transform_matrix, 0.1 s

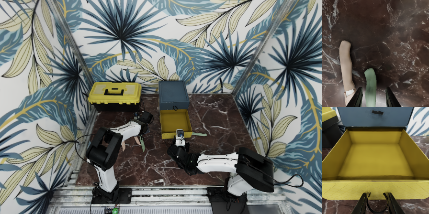R 280 -53 121, 93 4 -36, 5 -100 1, 30. L 376 184 37, 44 17 -88, 34 -94 -1, 34. Camera -105 59 902, 62 -2 -78, -1 -100 1
right matrix: 0.360 0.046 0.932 0.280 0.024 -0.999 0.040 -0.053 0.933 0.008 -0.361 0.121; gripper: 0.030
left matrix: 0.831 0.338 0.441 0.376 0.292 -0.941 0.172 0.184 0.473 -0.015 -0.881 0.037; gripper: 0.034

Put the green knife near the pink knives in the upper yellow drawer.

right matrix: 0.359 0.046 0.932 0.280 0.024 -0.999 0.040 -0.053 0.933 0.008 -0.360 0.121; gripper: 0.021
left matrix: 0.851 0.318 0.417 0.376 0.277 -0.948 0.158 0.186 0.445 -0.019 -0.895 0.016; gripper: 0.033
